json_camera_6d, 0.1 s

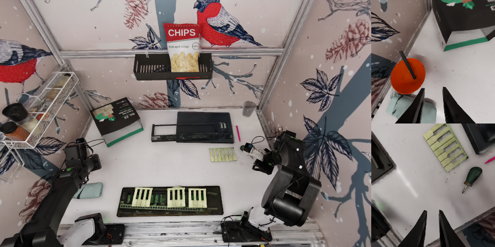R 329 200 829, -28 47 84, 56 -63 54, 20. L -440 176 828, -28 1 96, 93 -24 27, 30. Camera 874, 0 -65 -76
{"right": {"position": [0.329, 0.200, 0.829], "rotation": [-0.783, -0.617, 0.084, 0.556, -0.632, 0.539], "gripper": 0.020}, "left": {"position": [-0.440, 0.176, 0.828], "rotation": [-0.239, -0.969, -0.056, 0.931, -0.245, 0.272], "gripper": 0.030}}

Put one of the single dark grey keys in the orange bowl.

{"right": {"position": [0.329, 0.201, 0.829], "rotation": [-0.783, -0.616, 0.085, 0.556, -0.632, 0.539], "gripper": 0.020}, "left": {"position": [-0.402, 0.193, 0.818], "rotation": [-0.125, -0.992, 0.017, 0.966, -0.118, 0.229], "gripper": 0.031}}
